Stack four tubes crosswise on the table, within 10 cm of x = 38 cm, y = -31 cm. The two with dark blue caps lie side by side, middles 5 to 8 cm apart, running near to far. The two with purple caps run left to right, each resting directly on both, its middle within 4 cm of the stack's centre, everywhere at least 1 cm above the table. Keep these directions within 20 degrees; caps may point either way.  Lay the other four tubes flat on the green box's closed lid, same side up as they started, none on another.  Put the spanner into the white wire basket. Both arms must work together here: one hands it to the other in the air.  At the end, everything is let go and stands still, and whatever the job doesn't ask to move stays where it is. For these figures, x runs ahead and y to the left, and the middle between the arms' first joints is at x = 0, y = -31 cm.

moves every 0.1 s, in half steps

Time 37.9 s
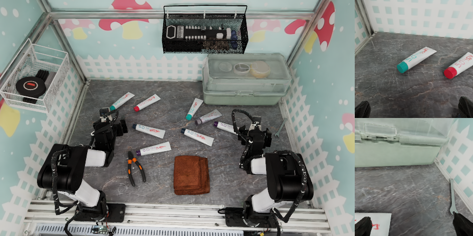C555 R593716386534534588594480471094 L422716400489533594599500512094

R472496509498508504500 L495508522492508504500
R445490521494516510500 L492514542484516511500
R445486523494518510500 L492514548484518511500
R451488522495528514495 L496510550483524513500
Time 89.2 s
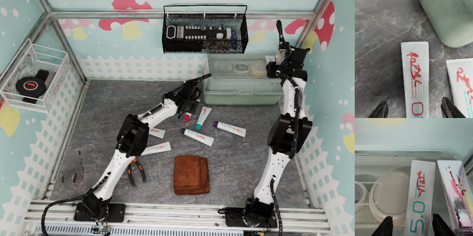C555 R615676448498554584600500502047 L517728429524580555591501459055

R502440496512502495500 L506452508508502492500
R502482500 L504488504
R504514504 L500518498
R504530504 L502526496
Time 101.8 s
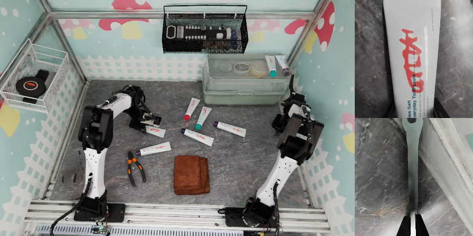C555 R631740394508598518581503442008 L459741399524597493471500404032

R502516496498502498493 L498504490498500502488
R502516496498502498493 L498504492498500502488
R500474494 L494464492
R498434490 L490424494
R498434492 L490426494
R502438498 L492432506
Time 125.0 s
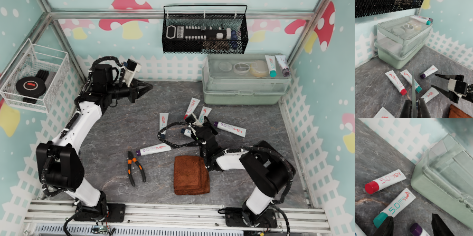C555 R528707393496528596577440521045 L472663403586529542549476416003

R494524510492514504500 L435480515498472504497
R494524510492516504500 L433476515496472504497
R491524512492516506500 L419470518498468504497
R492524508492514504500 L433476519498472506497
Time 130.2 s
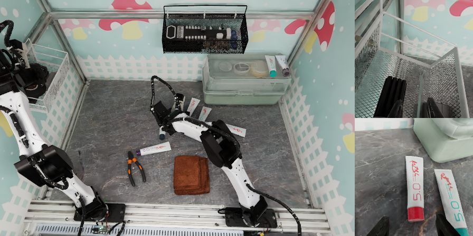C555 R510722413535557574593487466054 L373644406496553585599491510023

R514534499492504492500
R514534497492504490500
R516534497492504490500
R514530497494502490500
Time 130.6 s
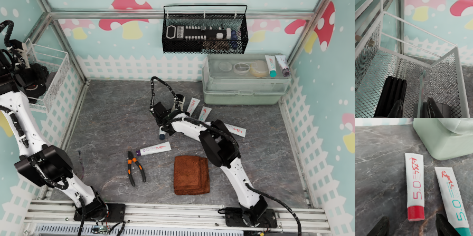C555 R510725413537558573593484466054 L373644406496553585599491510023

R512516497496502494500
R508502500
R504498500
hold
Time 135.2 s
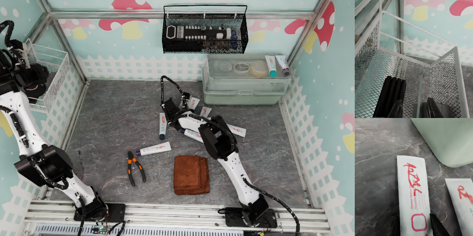C555 R519737427538558572592485464034 L373644406496553585599491510023

R506504496500500496482
R508502494498502496492
R508502494498502496492
R508502494498502496492
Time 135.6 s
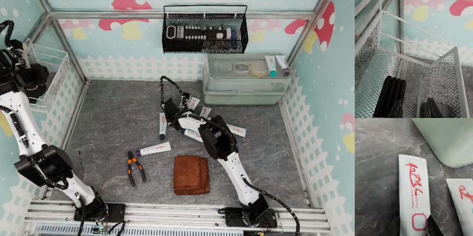C555 R519737427537557573592485464029 L373644406496553585599491510023

R497464478
R486424461
R488426465
R489430476
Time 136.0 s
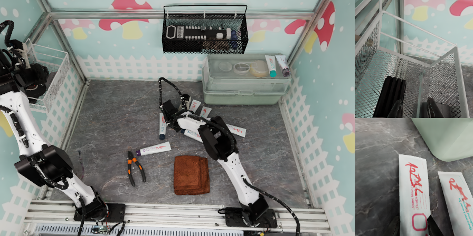C555 R519737422541560569591477465029 L373644406496553585599491510023

R486430495510500508490
R486430507515502511490
R484430509515502511490
R482430511517502513490
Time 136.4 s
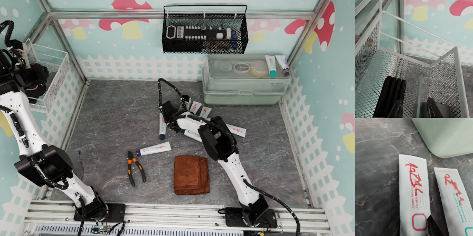C555 R520737420543561567590475466029 L373644406496553585599491510023

R483432515517500513490
R481436519519500511490
R485444519518502509490
R491462516514502507490
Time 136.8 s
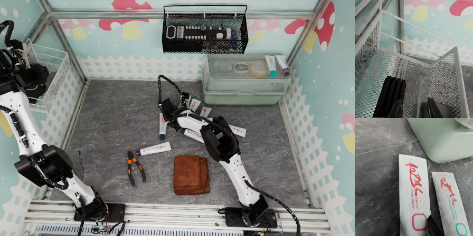C555 R518731420540561569592479465029 L373644406496553585599491510023

R495478514510502504490
R499486512508502502490
R500488510506502500490
R500490508
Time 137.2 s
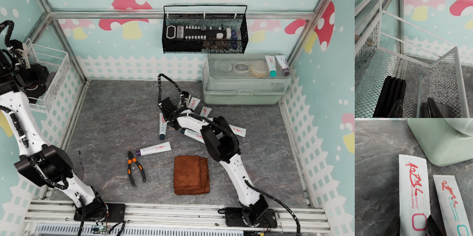C555 R518729421539559571592482464029 L373644406496553585599491510023

R502492506
hold
R502504500
R502504500
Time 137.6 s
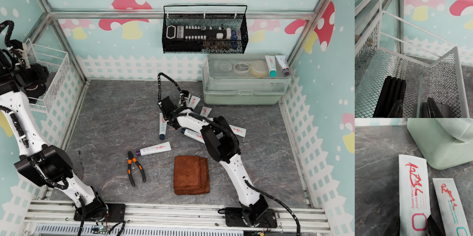C555 R518728422539558571592483464029 L373644406496553585599491510023

R502506500
R502506498
R502506498
R502506498
R502506498
R502506498
R502506498
R500476498504492498490 L500484498510500500500
R498446496510482498490 L500470498522498501500
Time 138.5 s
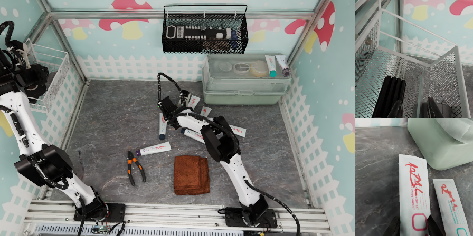C555 R518728422539557572592482465029 L373646407497553584599489510023

R498418496514476499490 L502450494532496503500
R494390500520472503490 L504420490540496508500
R486376507522468505490 L504398490547496512500
R486382505522466505490 L502398492547496512500
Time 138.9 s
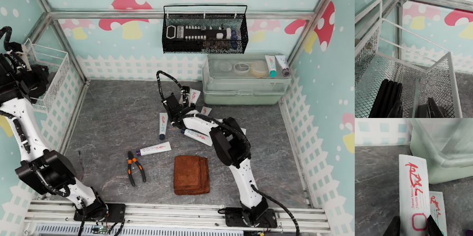C555 R519713420531551580595483474029 L375642406496542590599488510023

R484420505514472503490 L498418494538496508500
R490428502512472501490 L520430489526502509500
R498430500510472502490 L541436482517506511500
R506420494510470502490 L561440473511510514500
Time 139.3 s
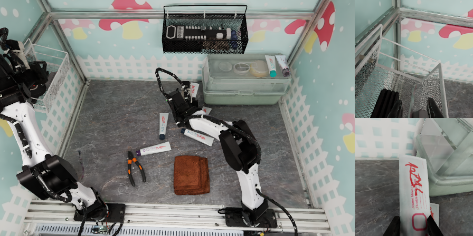C555 R519702419523546586597482484029 L377636406497534594599489507023

R502424498512474503490 L557446473509508512500
R506416498512474505490 L561466471505512514500
R512422491510474504490 L565488473501516516500
R519424485508472502490 L575504476497520518500
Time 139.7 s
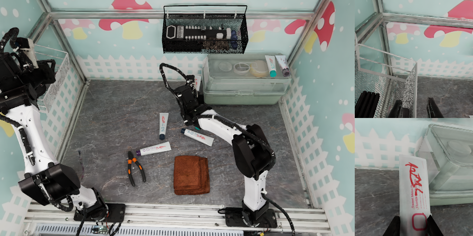C555 R522689418515542589598483491029 L388634404504533594600493499023

R514436489508476502490 L561508479497516516500
R523442487508476504490 L555512481497516518508
R533452480506476502490 L555520481497518518508
R549458474504476500490 L565526483497522520505
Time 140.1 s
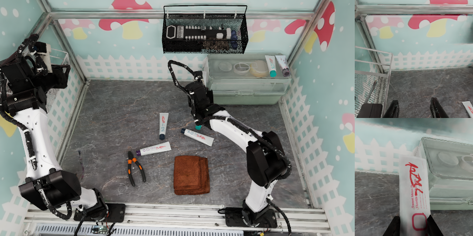C555 R530680416510541591598482498029 L399639403513537592599498487030

R535460482504478502490 L549516484499516518500
R538462490504478504490 L547514486499518518505
R542474498502478502490 L547516486499518518500
R558484497500478500490 L557526485497522520500
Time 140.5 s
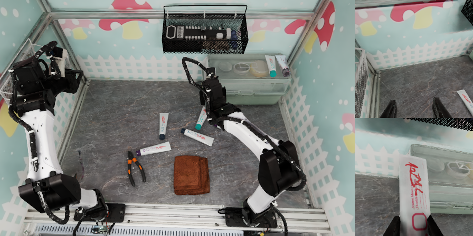C555 R541674414506539592598483501029 L408644402521542589597503476035

R542488498500480500490 L545518486499518516500
R538488504498480502490 L541518486501518516500
R541490512496480502490 L543520486501520518500
R551494520496480500490 L553526485499524518500
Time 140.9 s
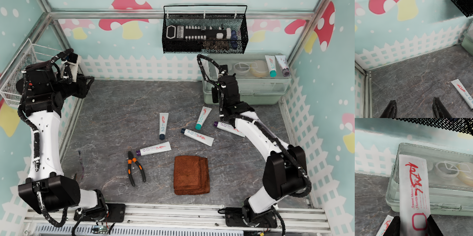C555 R552673416505542591598482503029 L417650402528546584593507465035

R541488518498482502490 L543514488501520516500
R535478524500482502490 L539516488501520514508
R534474532500482504490 L544522490499522514508
R544480542498482502490 L554532489497526516500
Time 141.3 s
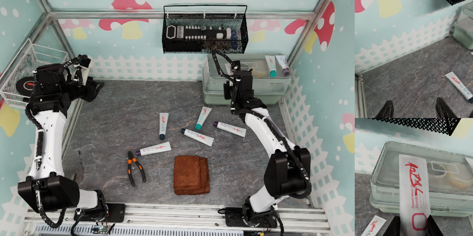C555 R564670419504543590598482504029 L424655401535550579588512454043

R534496538496486502490 L544524490499522514500
R532516543492486500490 L540530492497522512500
R532524547490484502490 L540536494495522512500
R543516554490486502490 L550542496493526514500
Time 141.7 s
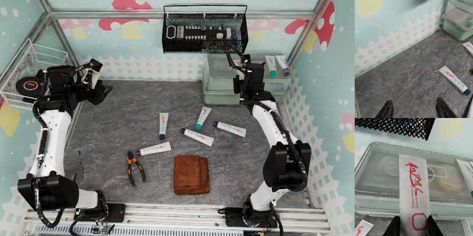C555 R574670425505546589598482504029 L432659400541554574581516444043

R536512544492488502490 L542538496495522512500
R534514544492488502490 L540538496495522512508
R532518549492488502490 L540538494495524512508
R541522560490488504490 L550542496493528512505
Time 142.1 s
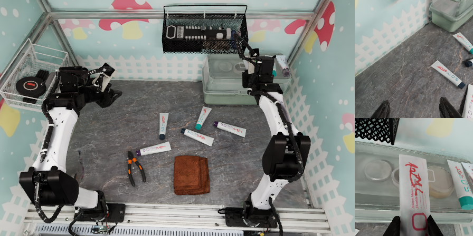C555 R584670431507549587598481503029 L439665399546559566573517434051

R532526549492490504490 L540536494494522510500
R534534548490490504490 L538534494494522510500
R530538551488490505490 L542534492497524512500
R537536564490490504490 L550540494495528512500
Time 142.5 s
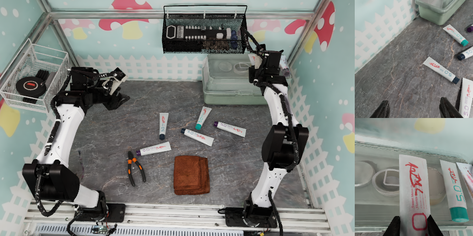C555 R593672439508553584598482502029 L447671399551564558564518425051

R530538551492492504490 L538534494494524510500
R526552549490492504490 L542538494495526512505
R520556553488492505490 L552540494495530512505
R515548555492492504490 L554534493495530512500
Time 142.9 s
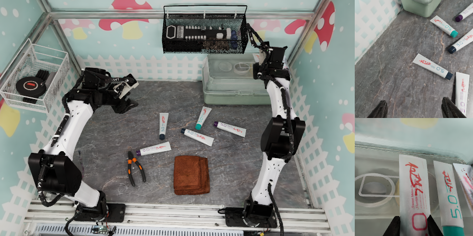C555 R600676447510557582598481500029 L455679398554570547551517416056

R510554548494490506490 L558538493495532512500
R506560538494490506490 L556534495497532512500
R500548534498490506490 L550526496498530510500
R493542528500490504490 L554532495497532512500
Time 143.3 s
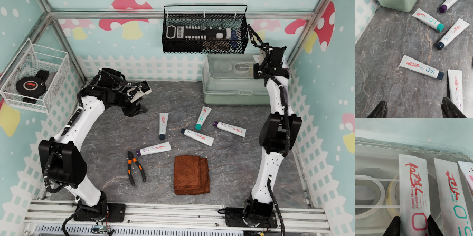C555 R603683451511560579598482500029 L464687397557575535536515408056

R489538521502488504490 L556536495497534512500
R489532519502488504490 L554534495496532510500
R489530517502490504490 L556540491497532512500
R489528517502490506490 L556542491497534512500
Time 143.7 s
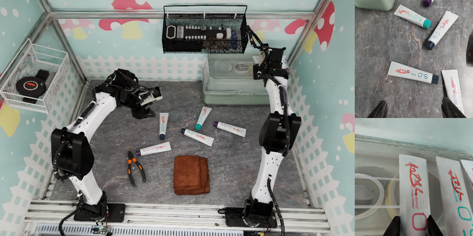C555 R603684451511560579598482500029 L474695396557579522520513403056

R489528517502490506490 L552536494496532510500
R489528517502490506520 L554540495497532512500
R489528517502490504520 L554544493495532512500
R489528517502490504514 L554544493495530512500
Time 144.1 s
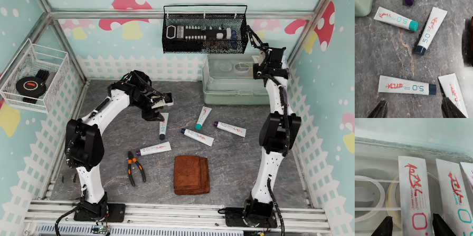C555 R602683452510558581598482501047 L484703396556582510503510401056

R491532512500490504500 L554550489495532512500
R492532506498492504500 L552552490495532514500
R496528502496496502500 L552552492495532514500
R496498494498498502500 L554556489495530514500
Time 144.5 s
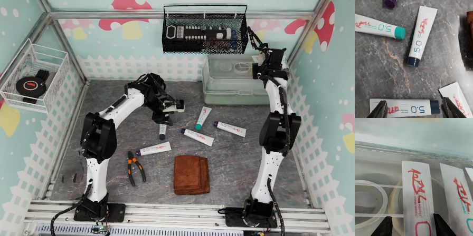C555 R602684454506556583599483504048 L495712395552585499486507401056

R493468486500500500500 L551560486493530514500
R493444482504500500500 L545558484493528514500
R493440482 L530542489495522512500
R491426478506500498500 L520536489494518510500
